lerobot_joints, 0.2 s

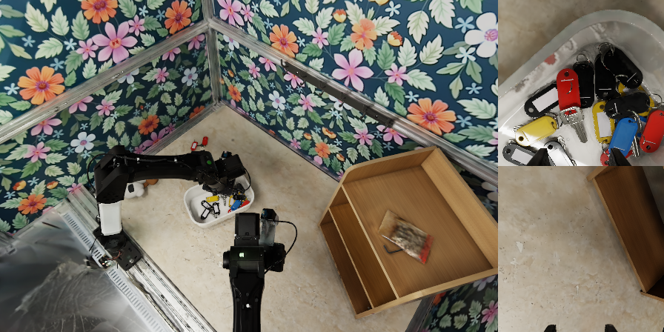R joints 42 83 76 -63 30 6, 292 -155 214, 55 -17 -82, 38 -82 43, 33. L joints -28 109 83 -51 -15 -54, 381 158 92, 30 14 -94, 47 -88 2, 37. Camera 60 -259 1010, 41 37 -83, 67 -74 0
{"right_j1.pos": 42.2, "right_j2.pos": 82.5, "right_j3.pos": 76.4, "right_j4.pos": -62.7, "right_j5.pos": 29.8, "right_j6.pos": 5.6, "right_grip.pos": 36, "left_j1.pos": -27.7, "left_j2.pos": 109.0, "left_j3.pos": 83.4, "left_j4.pos": -51.5, "left_j5.pos": -14.9, "left_j6.pos": -54.3, "left_grip.pos": 40}

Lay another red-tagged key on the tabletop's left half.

{"right_j1.pos": 42.2, "right_j2.pos": 82.5, "right_j3.pos": 76.4, "right_j4.pos": -62.7, "right_j5.pos": 29.8, "right_j6.pos": 5.6, "right_grip.pos": 37, "left_j1.pos": -28.0, "left_j2.pos": 109.5, "left_j3.pos": 84.5, "left_j4.pos": -53.3, "left_j5.pos": -17.5, "left_j6.pos": -58.3, "left_grip.pos": 38}
